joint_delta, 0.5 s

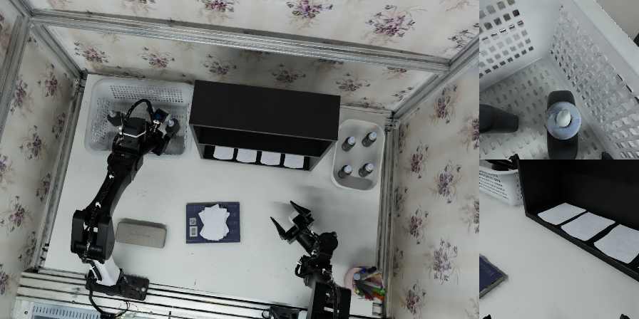R joints -3 98 19 60 -50 -14, 333 -183 94, 63 75 -20, 77 -64 -1, 77. L joints -1 114 80 -13 16 16, 520 252 103, 65 -28 -70, -39 -92 0, 49. Camera 157 -62 1481, 22 4 -97, 20 -98 1

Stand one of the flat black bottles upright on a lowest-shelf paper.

R500500500500500500501 L485556530524483487499
